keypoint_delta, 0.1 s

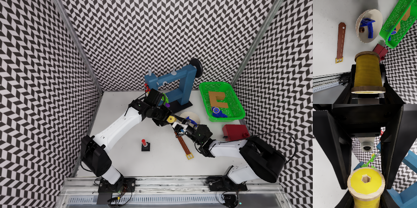R 83 660 418, -75 -6 66, 54 -63 56, 39. L 67 634 403, 66 73 17, 57 -63 53, 45. Camera 884, -1 78 63, 100 2 0

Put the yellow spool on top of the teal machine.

R500500500521475522479525478 L500500500477525478523474521
